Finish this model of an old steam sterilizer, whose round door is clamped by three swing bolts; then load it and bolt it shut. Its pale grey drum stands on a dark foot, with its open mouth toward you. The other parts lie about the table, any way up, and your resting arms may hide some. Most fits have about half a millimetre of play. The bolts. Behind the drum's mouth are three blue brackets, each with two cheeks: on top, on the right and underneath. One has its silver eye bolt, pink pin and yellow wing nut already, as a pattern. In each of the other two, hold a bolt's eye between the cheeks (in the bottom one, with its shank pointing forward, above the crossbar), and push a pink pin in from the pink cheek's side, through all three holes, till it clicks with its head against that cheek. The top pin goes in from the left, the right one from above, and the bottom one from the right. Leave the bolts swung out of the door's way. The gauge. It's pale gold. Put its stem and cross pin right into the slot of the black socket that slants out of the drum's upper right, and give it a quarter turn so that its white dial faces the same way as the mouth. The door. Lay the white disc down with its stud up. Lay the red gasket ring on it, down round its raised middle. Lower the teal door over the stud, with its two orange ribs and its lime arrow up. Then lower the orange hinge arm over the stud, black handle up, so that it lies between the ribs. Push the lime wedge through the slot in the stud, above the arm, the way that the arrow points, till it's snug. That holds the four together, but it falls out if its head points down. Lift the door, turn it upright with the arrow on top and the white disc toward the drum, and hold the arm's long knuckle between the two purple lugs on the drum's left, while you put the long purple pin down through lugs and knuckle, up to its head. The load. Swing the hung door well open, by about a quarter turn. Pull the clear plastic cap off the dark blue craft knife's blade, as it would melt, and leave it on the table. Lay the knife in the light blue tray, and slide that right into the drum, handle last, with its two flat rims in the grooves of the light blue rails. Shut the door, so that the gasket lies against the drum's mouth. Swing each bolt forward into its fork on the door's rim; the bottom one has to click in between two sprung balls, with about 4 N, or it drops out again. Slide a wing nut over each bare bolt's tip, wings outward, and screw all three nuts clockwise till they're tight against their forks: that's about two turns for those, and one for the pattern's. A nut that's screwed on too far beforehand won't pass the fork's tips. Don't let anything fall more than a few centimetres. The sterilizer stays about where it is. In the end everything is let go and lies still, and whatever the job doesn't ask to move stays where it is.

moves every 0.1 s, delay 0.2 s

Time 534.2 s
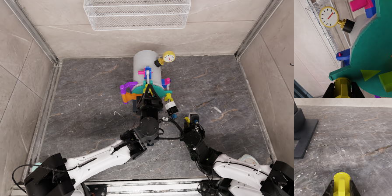C563 R547693319498543590600499503021 L499637332498498600461592501021

hold
hold
hold
hold
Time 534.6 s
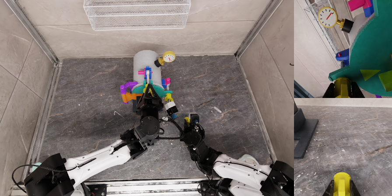C563 R547693319498543590600499503021 L499637332497499600459591500021

hold
L499499501501500499534
L499499501501500499534
L500498500501501499523
